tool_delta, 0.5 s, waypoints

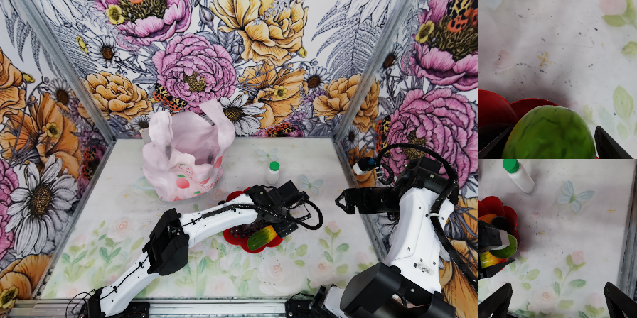R 339 574 324, -24 85 46, 97 18 18, 94. L 159 729 334, 40 89 21, 46 0 -89, 81. Camera 797, 0 76 64, 100 0 0

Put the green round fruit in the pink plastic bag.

R500499500499500500500 L503500500501501500483
